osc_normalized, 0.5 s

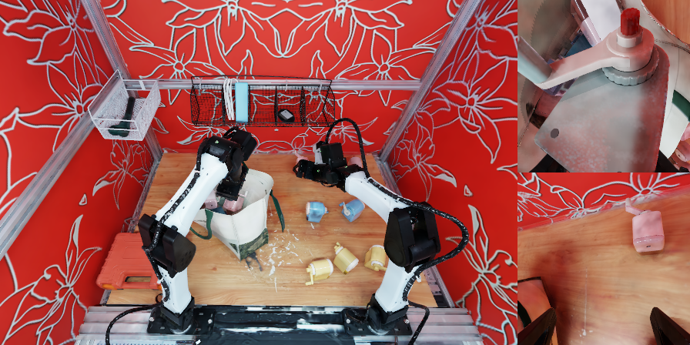R 484 -116 174, 63 38 -67, 10 -90 -42, 87. L 339 151 245, 26 5 -96, 94 -26 24, 63. Camera -135 67 880, 65 0 -76, 0 -100 0

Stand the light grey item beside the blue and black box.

[-0.205, 0.049, 0.146, 0.278, -0.036, 0.101, -0.93, -0.085, -0.081, 0.357, -0.202, -0.211, -0.249, 0.50]
